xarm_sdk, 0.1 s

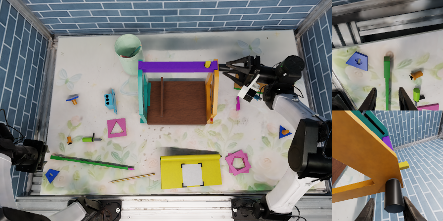R 481 -185 200, 21 98 0, 25 -5 97, 39. L 194 477 92, 1 1 -100, 99 -15 1, 33. Camera 154 18 868, 26 2 -97, -1 -100 -2
right.set_servo_cartesian([480.7, -185.4, 200.0, 90.3, -15.1, 167.8])
right.set_gripper_position(362)
left.set_servo_cartesian([193.6, 477.3, 92.4, 179.4, -0.7, 81.4])
left.set_gripper_position(300)

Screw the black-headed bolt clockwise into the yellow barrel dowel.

right.set_servo_cartesian([479.5, -184.6, 208.9, 90.2, 13.0, 166.9])
right.set_gripper_position(370)
left.set_servo_cartesian([193.7, 477.3, 92.7, 179.4, -0.7, 81.5])
left.set_gripper_position(294)
